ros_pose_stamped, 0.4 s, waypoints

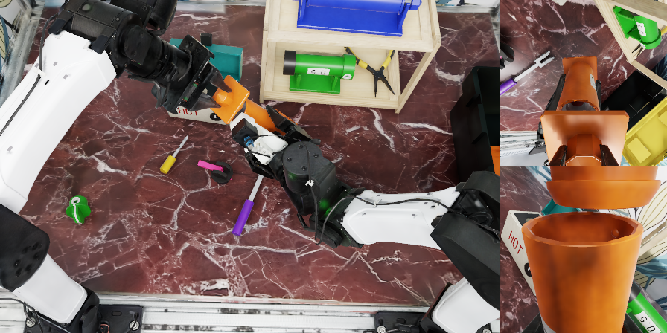R 340 3 143, 88 43 -22, 47 -67 57, 46. L 330 72 243, 13 -60 -79, 64 -56 52, 26. Camera -49 19 822, 41 0 -91, 2 -100 1
right_pose: {position: {x: 0.3397, y: 0.0033, z: 0.1429}, orientation: {x: 0.670, y: 0.402, z: 0.621, w: 0.052}}
right_gripper: {position: 0.0458}
left_pose: {position: {x: 0.3297, y: 0.0724, z: 0.2432}, orientation: {x: 0.881, y: 0.347, z: -0.053, w: 0.317}}
left_gripper: {position: 0.0256}

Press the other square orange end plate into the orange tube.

right_pose: {position: {x: 0.3411, y: 0.0056, z: 0.1417}, orientation: {x: 0.672, y: 0.404, z: 0.619, w: 0.052}}
right_gripper: {position: 0.0002}
left_pose: {position: {x: 0.3300, y: 0.0731, z: 0.2318}, orientation: {x: 0.882, y: 0.352, z: -0.061, w: 0.309}}
left_gripper: {position: 0.0000}
